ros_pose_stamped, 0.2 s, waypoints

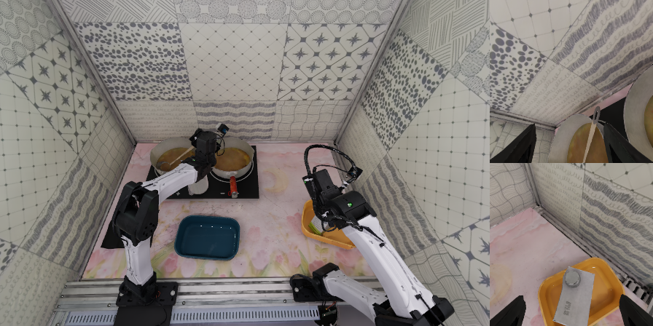R 226 -348 289, 57 -59 -57, -71 -70 1, 93. L 547 130 251, 95 20 -22, -5 -63 -78, 69. Camera -127 -21 890, 63 -2 -78, -2 -100 1
right_pose: {position: {x: 0.2259, y: -0.3478, z: 0.2886}, orientation: {x: 0.817, y: -0.339, z: 0.428, w: 0.185}}
right_gripper: {position: 0.0927}
left_pose: {position: {x: 0.5471, y: 0.1301, z: 0.2512}, orientation: {x: -0.732, y: 0.273, z: -0.527, w: 0.335}}
left_gripper: {position: 0.0688}

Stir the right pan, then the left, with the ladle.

right_pose: {position: {x: 0.2258, y: -0.3477, z: 0.2884}, orientation: {x: 0.817, y: -0.339, z: 0.427, w: 0.185}}
right_gripper: {position: 0.0930}
left_pose: {position: {x: 0.5410, y: 0.1335, z: 0.2565}, orientation: {x: -0.732, y: 0.269, z: -0.525, w: 0.341}}
left_gripper: {position: 0.0690}
